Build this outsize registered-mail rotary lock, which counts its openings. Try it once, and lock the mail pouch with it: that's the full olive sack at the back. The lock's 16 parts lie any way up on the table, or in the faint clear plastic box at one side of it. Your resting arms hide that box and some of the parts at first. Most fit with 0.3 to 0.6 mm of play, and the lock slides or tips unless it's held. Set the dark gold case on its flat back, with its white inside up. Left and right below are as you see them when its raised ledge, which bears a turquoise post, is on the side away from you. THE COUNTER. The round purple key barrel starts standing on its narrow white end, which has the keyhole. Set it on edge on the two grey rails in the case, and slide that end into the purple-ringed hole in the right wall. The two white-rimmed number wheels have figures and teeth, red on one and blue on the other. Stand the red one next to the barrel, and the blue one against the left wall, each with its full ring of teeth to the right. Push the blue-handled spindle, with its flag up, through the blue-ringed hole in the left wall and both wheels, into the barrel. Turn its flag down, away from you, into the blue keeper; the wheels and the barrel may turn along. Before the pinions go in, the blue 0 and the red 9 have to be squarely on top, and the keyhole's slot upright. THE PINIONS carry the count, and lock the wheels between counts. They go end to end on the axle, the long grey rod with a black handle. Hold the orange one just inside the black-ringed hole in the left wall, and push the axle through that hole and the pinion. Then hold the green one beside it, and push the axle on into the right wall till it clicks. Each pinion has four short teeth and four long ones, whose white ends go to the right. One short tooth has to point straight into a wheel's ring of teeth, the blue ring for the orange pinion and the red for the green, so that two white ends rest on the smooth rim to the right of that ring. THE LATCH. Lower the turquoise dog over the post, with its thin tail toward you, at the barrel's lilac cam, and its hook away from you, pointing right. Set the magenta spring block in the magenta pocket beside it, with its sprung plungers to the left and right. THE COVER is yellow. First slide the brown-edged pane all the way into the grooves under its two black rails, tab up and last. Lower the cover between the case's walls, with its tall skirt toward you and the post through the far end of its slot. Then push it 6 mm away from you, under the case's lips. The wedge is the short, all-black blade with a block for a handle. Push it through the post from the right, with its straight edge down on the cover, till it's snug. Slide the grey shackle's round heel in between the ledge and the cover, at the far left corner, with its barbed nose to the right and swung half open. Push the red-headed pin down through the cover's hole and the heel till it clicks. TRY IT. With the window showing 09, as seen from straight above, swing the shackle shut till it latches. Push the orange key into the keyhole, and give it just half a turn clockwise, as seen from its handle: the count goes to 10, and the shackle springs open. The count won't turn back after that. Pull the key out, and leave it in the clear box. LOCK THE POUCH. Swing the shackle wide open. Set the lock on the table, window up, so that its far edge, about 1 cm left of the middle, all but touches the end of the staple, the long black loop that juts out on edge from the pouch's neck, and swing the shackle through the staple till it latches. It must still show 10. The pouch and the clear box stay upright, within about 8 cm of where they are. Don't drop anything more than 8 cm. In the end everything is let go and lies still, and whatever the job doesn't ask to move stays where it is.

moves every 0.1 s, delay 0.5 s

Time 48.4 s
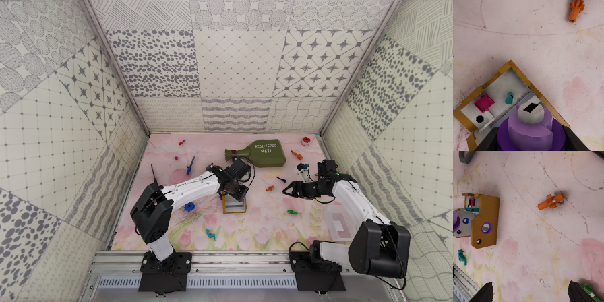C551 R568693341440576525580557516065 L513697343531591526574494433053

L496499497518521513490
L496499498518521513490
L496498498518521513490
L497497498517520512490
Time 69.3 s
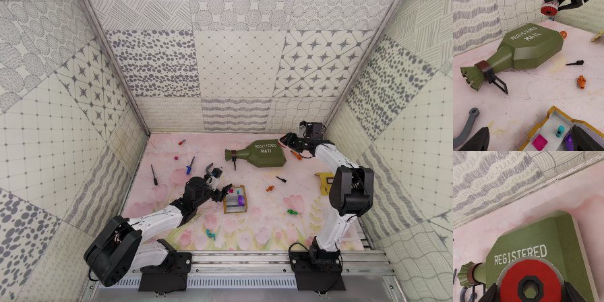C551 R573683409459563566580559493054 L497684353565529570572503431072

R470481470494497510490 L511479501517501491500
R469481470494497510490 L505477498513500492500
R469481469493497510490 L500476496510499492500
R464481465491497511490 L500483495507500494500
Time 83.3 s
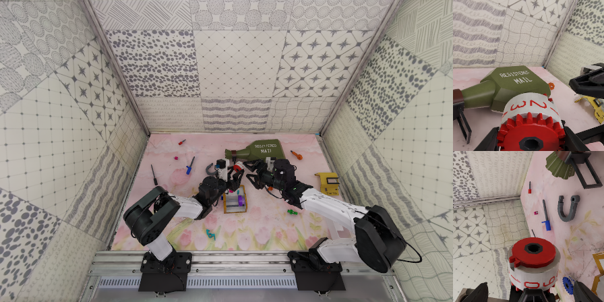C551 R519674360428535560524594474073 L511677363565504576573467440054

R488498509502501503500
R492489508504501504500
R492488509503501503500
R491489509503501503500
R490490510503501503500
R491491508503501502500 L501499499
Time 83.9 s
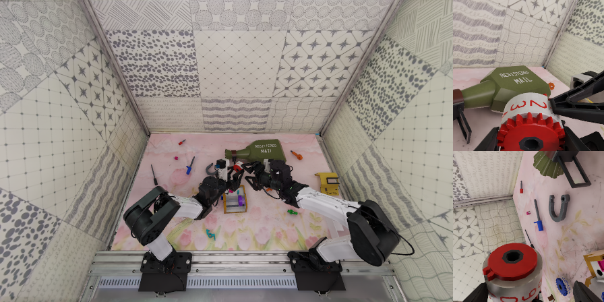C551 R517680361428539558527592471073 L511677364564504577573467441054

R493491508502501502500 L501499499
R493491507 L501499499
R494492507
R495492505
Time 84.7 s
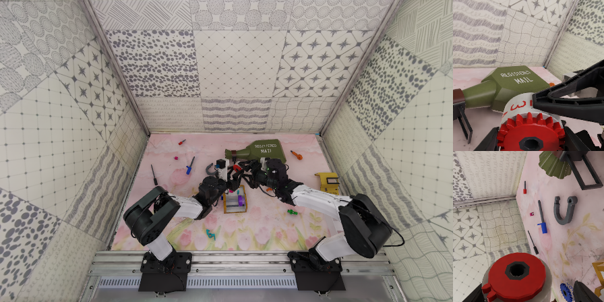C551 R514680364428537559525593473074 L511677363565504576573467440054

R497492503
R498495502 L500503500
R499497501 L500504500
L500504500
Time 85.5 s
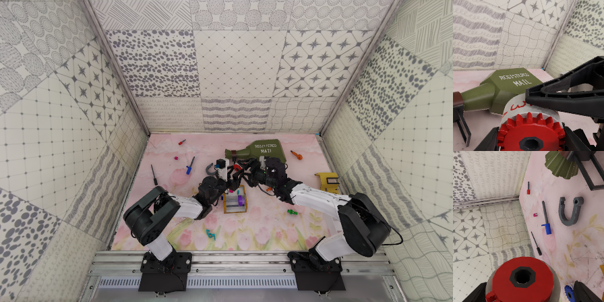C551 R513678365428535560524593473074 L511676363565503576572467440054

L500504500
L500503500
L500503500
L500503500
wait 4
R500500500500500500460
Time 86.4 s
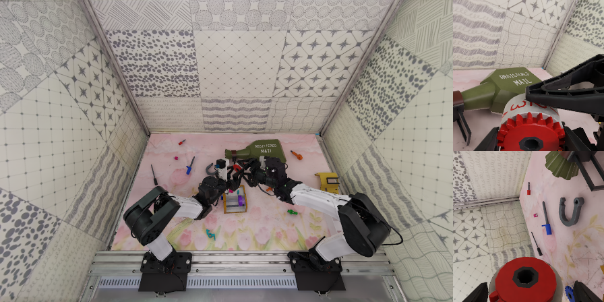C551 R513678365428535560524594474074 L511676363565503576573467440054

R500500500500500500460
R500500500500500500460
R500500500500500500460
R500500500500500500460
R500500500500500500460
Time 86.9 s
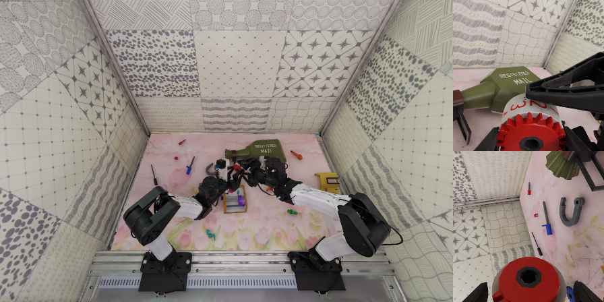C551 R513678365428535560523594474054 L512677363565504576573467440054

hold
hold
hold
hold
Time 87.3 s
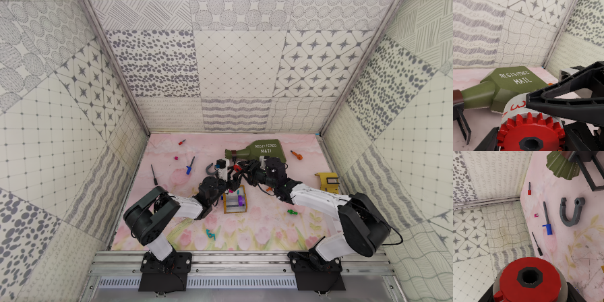C551 R513678365428535560523594474054 L511677363565504576573467440054

L500500500500500500516
L500500500500500500516
L500500500500500500515
hold
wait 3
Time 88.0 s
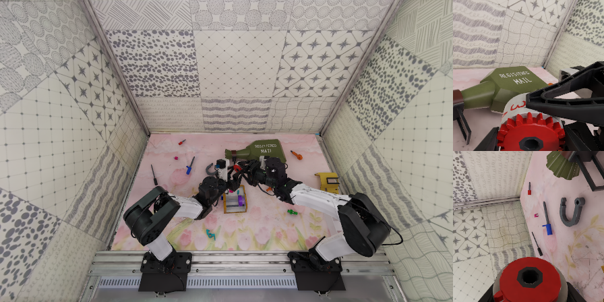C551 R513678365428535560524594474054 L511677363565504576573467440067

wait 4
L497500496
L494500492
L484501483499500501500
L474500476499499502500
R500485498503498493490 L469501478495499508500
R500470496506496486490 L469507486491498514500
R500469496507496487490 L479513493490498514500
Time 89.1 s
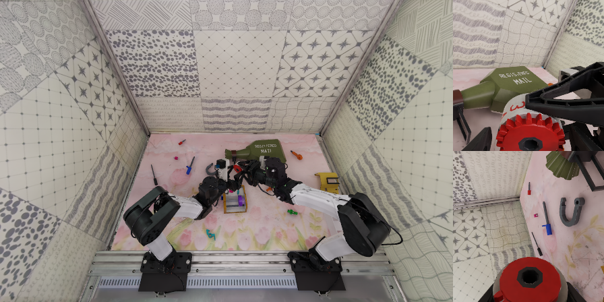C551 R513678365428535560524594474054 L511677363565504576573467440068

R503471492509494484490 L477528494485498518500
R506485488507494479490 L475535492480499521500
R505494486507492474490 L468530491478499522500
R504494484508491473490 L466523489477500520500
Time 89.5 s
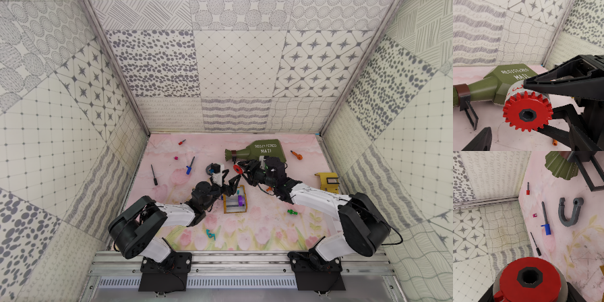C551 R512676365429538559528593475054 L504673356565505576573468440068

R505496484509490473490 L466527486475502519500
R506499483510490472490 L465534483471503518500
R507501484510489472490 L464535479469503515500
R507503484510488472490 L465531477469503512500
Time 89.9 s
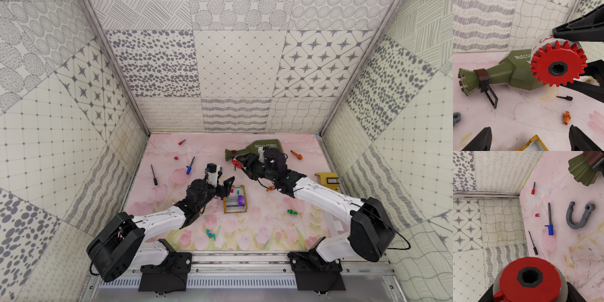C551 R511666364431543558543589486054 L496677354560524576580473446068

R507505485509488473490 L465527474469504508500
R507508486509488473490 L466524473469504505500
R506512486508487473490 L466522472468504501500
R506516487508487472490 L469522471468504498500
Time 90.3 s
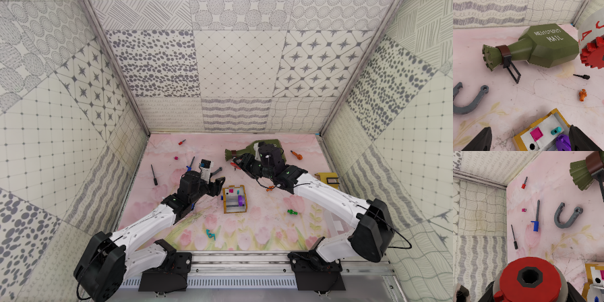C551 R510663360436553556564577500054 L485681353553548570585475453068

R505518487508486472490 L470522470468503494500
R505518487508486472490 L472520469469503491500
R505517488508485473490 L474516469471502488500
R506516488508485474490 L476513470473501485500
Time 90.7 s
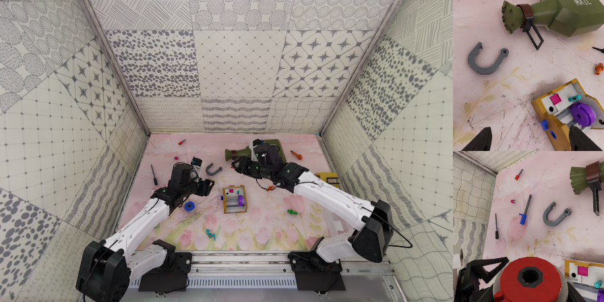C551 R509662356441560554578560517054 L473685350548567556587469462068

R507517488507485474490 L488506474480502487500
R506517488507485474490 L500501478487504490500
R506518489507484474490 L508496483493505493500
R506519489507484474490 L508495488495504494500
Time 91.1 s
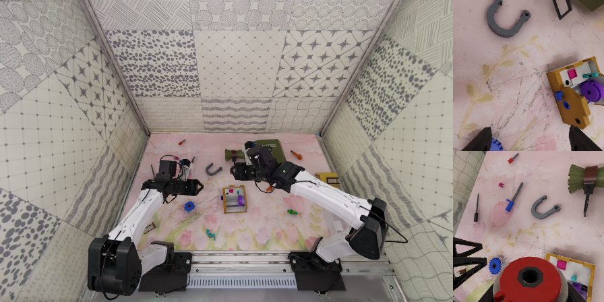C551 R508665352449569551586539533054 L460692346550577538586456476068

R507520489507484474490 L506495490495502495500
R507519489507484474490 L505496492496501496500
R507520489506483474490 L504498493496501497500
R507520490506483475490 L503499494497500498500
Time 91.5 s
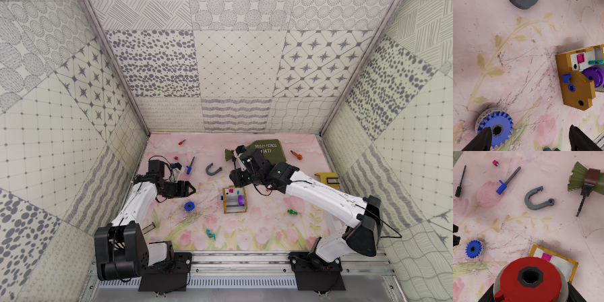C551 R508668348456575550585517550054 L456694342556578529583447483068

R507521490506483475490 L501500497
R508522490506483475490
R507522490506482475490
R508523491505482475490
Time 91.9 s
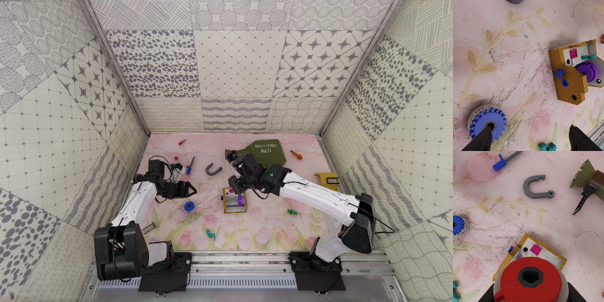C551 R507672344465580548576495564054 L457693341559577526581444482068

R508524492505482475490
R509525492505482474490
R509527492505482474490
R509529491505481474490
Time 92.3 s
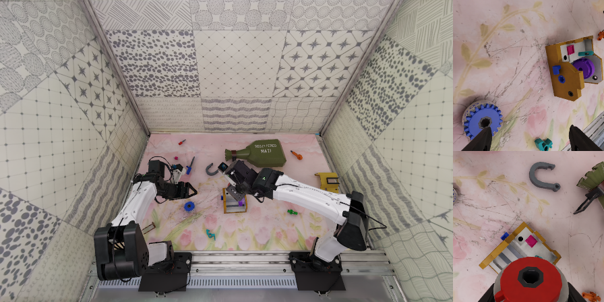C551 R506678341472583548561476576054 L457693340560577524580443483068

R510532492504481474490
R512534493504482475490
R514531495502487479490
R513528497502490482490
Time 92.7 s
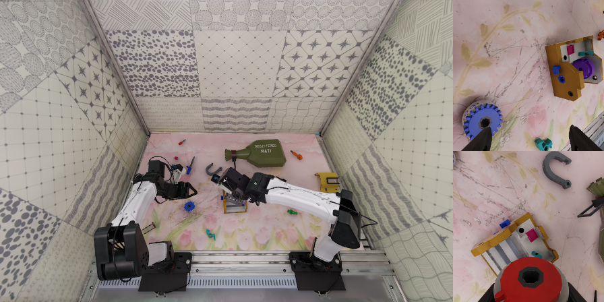C551 R505684338480585548539462584054 L457693340560577524580443483068

R512524499502492486490
R511523498502494487490
R512523498501495488490
R511521498500495489490
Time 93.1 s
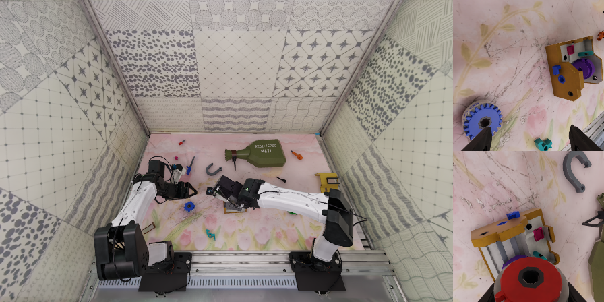C551 R504691336488586549515453587054 L457693340560577524580443483068

R511521498500496489490
R512520498500496489490
R512521497500496489490
R513518497500497490490
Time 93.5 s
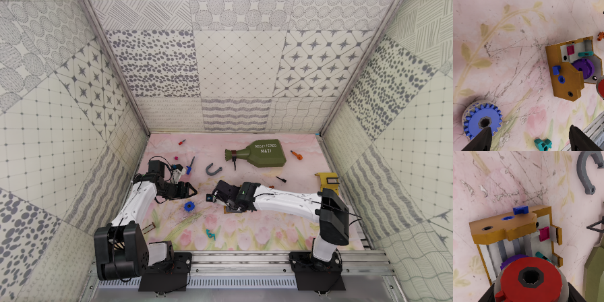C551 R504695336490586550505450586054 L457693340560577525580443483068

R512515497500498492490
R512512497500499493490
R513512497499500493490
R513511497499500493490
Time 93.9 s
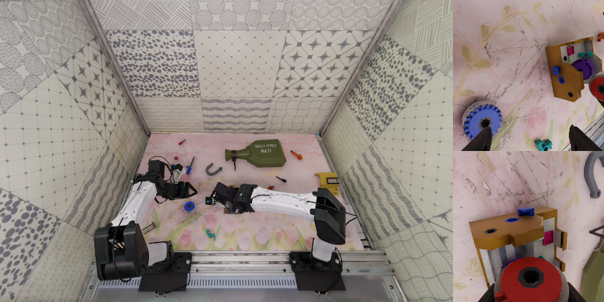C551 R504698336492586551500449586054 L457693340560576525580443483068

R513511497499500493490
R512510497499500493490
R510508498499500495490
R507504498499500496490
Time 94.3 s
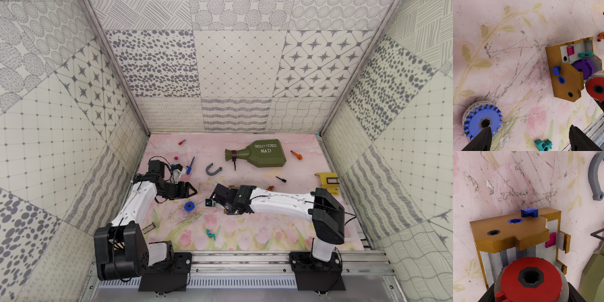C551 R504699336492586551498449586054 L457693340559576525580443483068

R504502499
hold
hold
hold
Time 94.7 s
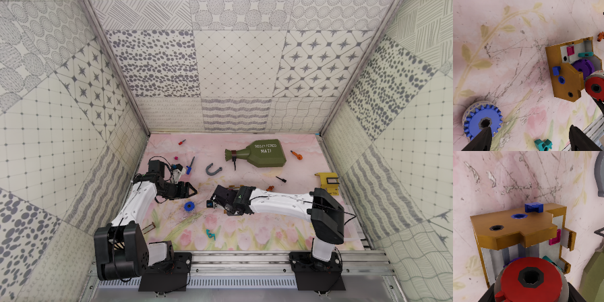C551 R506701336496586551495449586054 L457693340559576525580443483068

R499498501
R499498500
R498498500
R498498501
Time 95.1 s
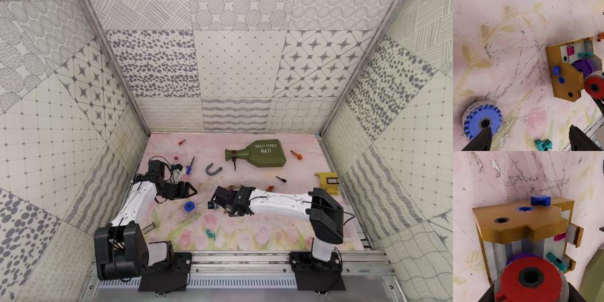C551 R508702335498586550494450586054 L457693340559576525580443483068

R498498501
R498498501
R498498501
R498498501
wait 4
R501506503
R501511506500501500490
R501516508
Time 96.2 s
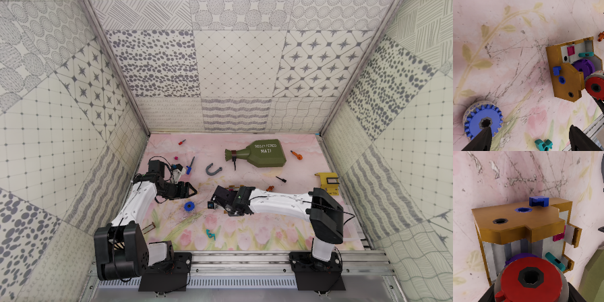C551 R507701336497586550494450586054 L457693340559577525581443483068

R500520509499501501490
R502522509
R501522509
R500517505
R499515504
R500514503498501502490
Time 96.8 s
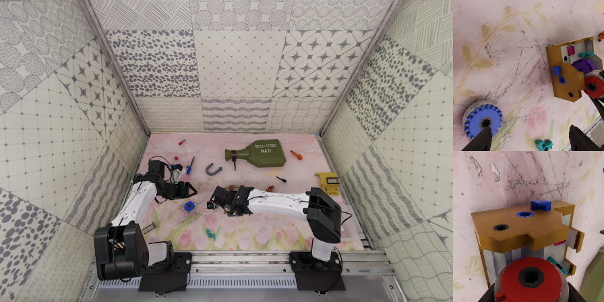C551 R506704337498586550494450586054 L457693340559577525581443483068

R501515503
R502515503
R502515502
R502514501
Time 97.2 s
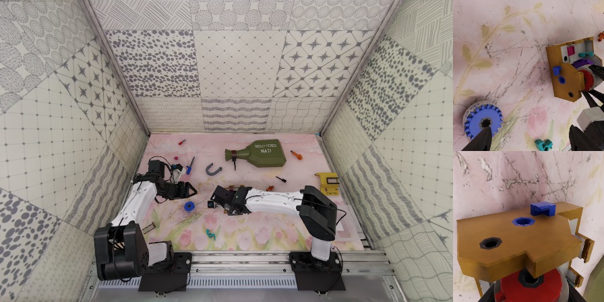C551 R507708339498586551494449586054 L457693340559577525581443483068

R502514501
R502513501
R502511500
R503509499
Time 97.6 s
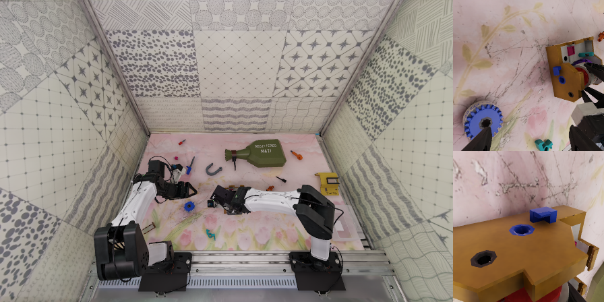C551 R506711341498586551496449586054 L457693340559577525581443483068

R503508499
R503508499
R503508499
R503506499
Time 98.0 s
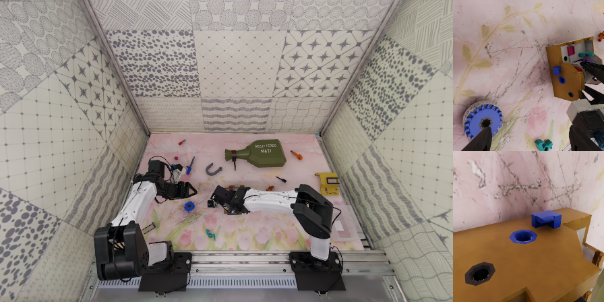C551 R506712341498586551496449586054 L457693340559577525581443483068

R501504499
hold
hold
hold
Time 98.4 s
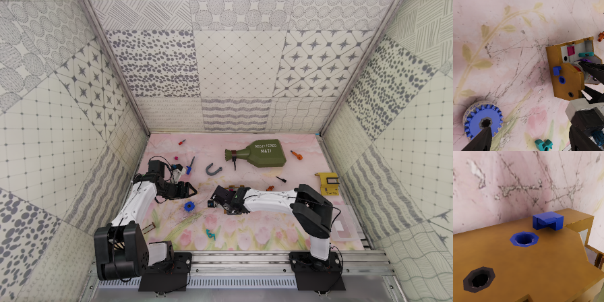C551 R507714341498587550496450587054 L457693340559577525581443483068

hold
hold
R503500500
R504500500
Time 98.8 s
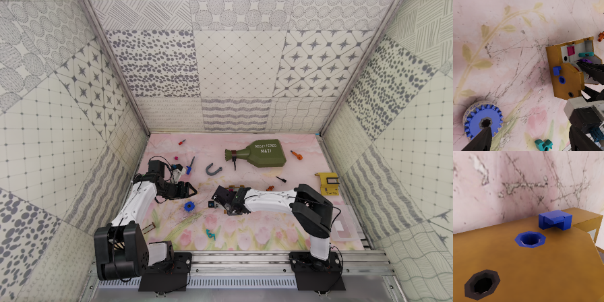C551 R507714341497587549496451587054 L457693340559577525581443483068

R506500500
R508500500
R509500500
R511500500
R511500500
R511500500
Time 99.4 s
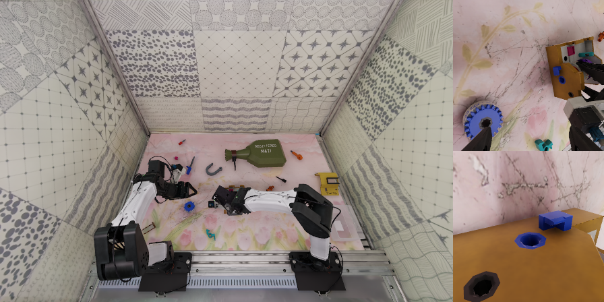C551 R507715341497587549496451587054 L457693340559577525581443483068

R511500500
R511500500
R509499500
R508500500
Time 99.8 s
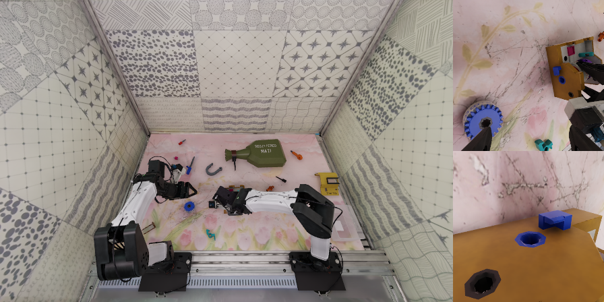C551 R507715341495587550496450587054 L457693340559577525581443483068

R507500500
R507500500
R506500500
R504500500
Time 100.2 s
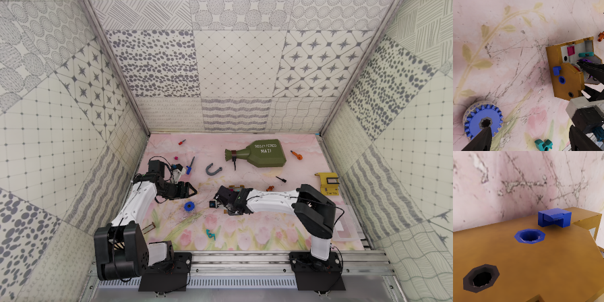C551 R507715341495587549497450587054 L457693340559577525581443483068

R504499500
R503499500
R503499500
R503499500
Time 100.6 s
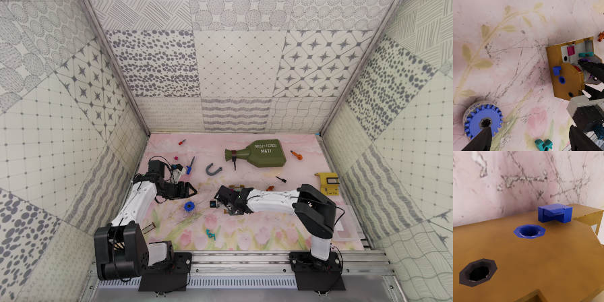C551 R508715341496587549497451587054 L457693340559577525581443483068

R503500500
R503500500
R503499500
R503500500
R503500500
R502499500
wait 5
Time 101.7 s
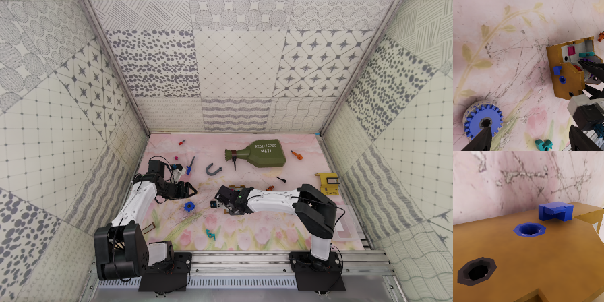C551 R509715341497587549496451587054 L457693340559577525581443483068

hold
R499500500500500500516
R500500500500500500516
R500500500500500500514
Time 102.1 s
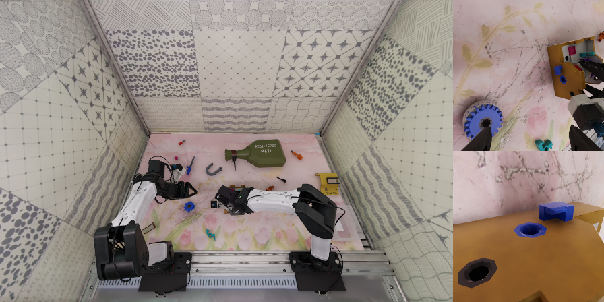C551 R509715341497587549496451587054 L457693340559577525581443483068

R491499500500499504500
R484497499501498507500
R483497499501498507500
R483497499501498507500
R485497500501499507500
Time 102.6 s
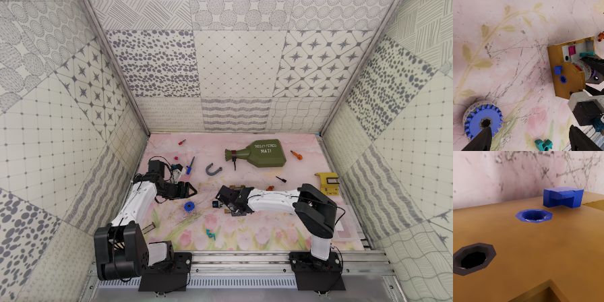C551 R514715341504587548495452587068 L457693340559577525581443483068

R486497501501499507500
R486497501501499506500
R489497501501499505500
R495498500
hold
R502500498
R503500498
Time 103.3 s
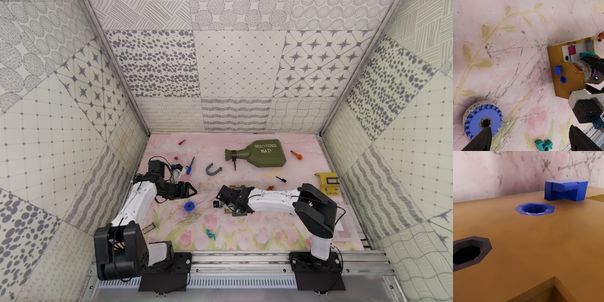C551 R512715341500587549496451587068 L457693340559577525581443483068

R503500499
R503501499
R503501499
R503501499
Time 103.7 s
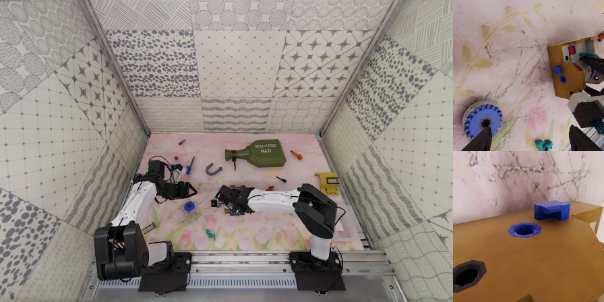C551 R510715342497587550498450587068 L457693340559577525581443483068

R502500499
hold
hold
hold
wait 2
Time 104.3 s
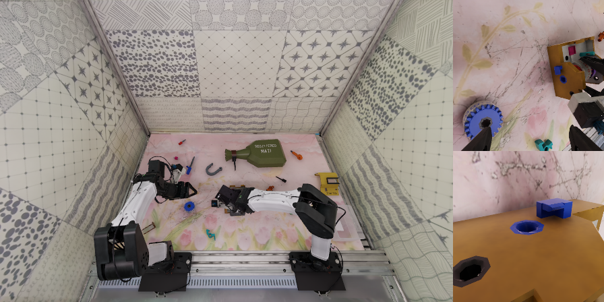C551 R510715342498587549497451587068 L457693340559577525581443483068

R500494496 L499504498494497503506
R499488491 L498508496488493507506
R500476484 L497512495483490510500
R501467480 L495512496482487512500
R501472487 L494507499487489510500
R505468494499505501500 L493506499488488510500
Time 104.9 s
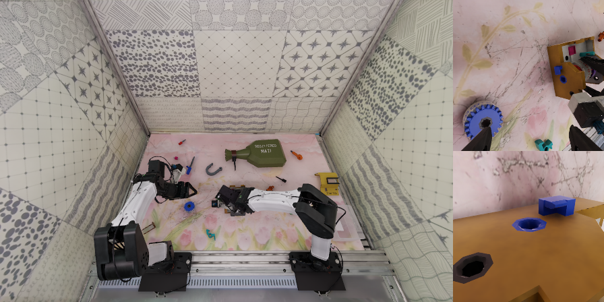C551 R510715341498587549497451587068 L457693340559577525581443484071

R510466498496508502500 L493506499488488511500
R510466499495509502500 L494505500489489510500
R514463499492513506500 L493507499489487512500
R519465501489517508500 L492509498488485515500
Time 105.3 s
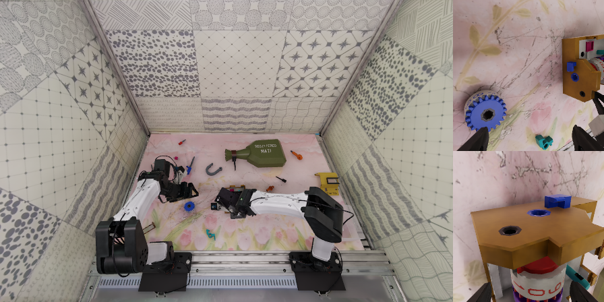C551 R509706335495587549496451587068 L457698338550585516586450498074

R526469502486520509500 L491511497488483518500
R528472501485520510500 L490512497488482519500
R528478499485520511500 L488512498490480521500
R527481498485520512500 L488511498492480522500
